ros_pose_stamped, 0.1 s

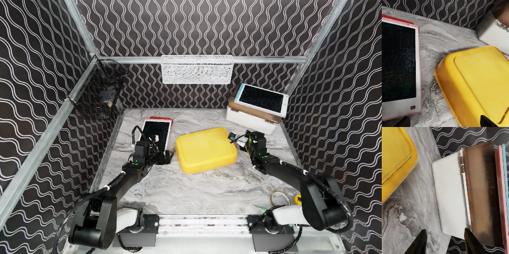R 405 -240 153, 91 -5 -42, 38 -34 86, 46. L 317 200 104, 65 -45 -62, -25 -89 39, 93. Camera -119 58 882, 62 0 -78, 1 -100 0
right_pose: {position: {x: 0.4046, y: -0.2396, z: 0.1528}, orientation: {x: 0.697, y: 0.474, z: 0.428, w: 0.326}}
right_gripper: {position: 0.0465}
left_pose: {position: {x: 0.3171, y: 0.2001, z: 0.1045}, orientation: {x: 0.898, y: -0.040, z: 0.370, w: 0.235}}
left_gripper: {position: 0.0927}

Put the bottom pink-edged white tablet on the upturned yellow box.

right_pose: {position: {x: 0.4280, y: -0.2568, z: 0.1980}, orientation: {x: 0.628, y: 0.480, z: 0.455, w: 0.409}}
right_gripper: {position: 0.0470}
left_pose: {position: {x: 0.3093, y: 0.2195, z: 0.0985}, orientation: {x: 0.890, y: 0.228, z: 0.286, w: 0.271}}
left_gripper: {position: 0.0936}
